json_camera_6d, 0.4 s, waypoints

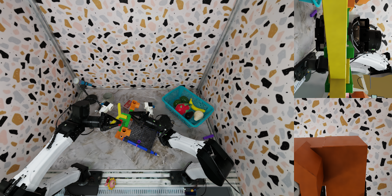R -86 88 677, -91 -40 4, -20 54 82, 16. L -144 127 635, 98 9 20, 21 -55 -81, 14. Camera 889, 1 -64 -76
{"right": {"position": [-0.086, 0.088, 0.677], "rotation": [0.351, -0.739, 0.575, -0.199, 0.541, 0.817], "gripper": 0.016}, "left": {"position": [-0.144, 0.127, 0.635], "rotation": [-0.037, -0.830, 0.556, 0.214, -0.550, -0.807], "gripper": 0.014}}

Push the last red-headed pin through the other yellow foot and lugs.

{"right": {"position": [-0.086, 0.087, 0.675], "rotation": [0.351, -0.740, 0.574, -0.202, 0.538, 0.818], "gripper": 0.001}, "left": {"position": [-0.144, 0.127, 0.635], "rotation": [-0.038, -0.830, 0.556, 0.214, -0.550, -0.807], "gripper": 0.029}}
